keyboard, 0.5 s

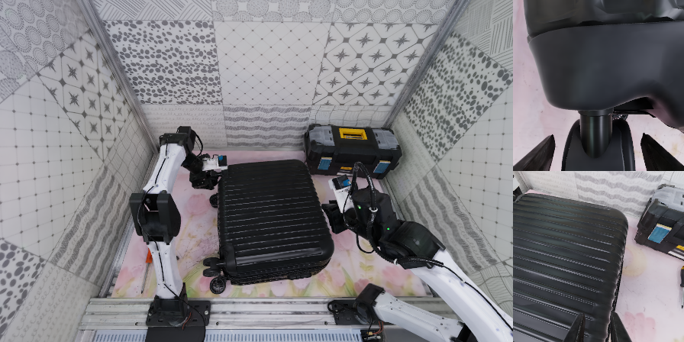R 223 593 344, -32 60 73, 91 -1 41, 22. L -172 721 538, 40 91 12, 11 8 -99, 77. Camera 887, 1 78 62, 100 -1 0

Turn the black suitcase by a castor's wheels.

R> x1 L> f3 e1 l1 x77
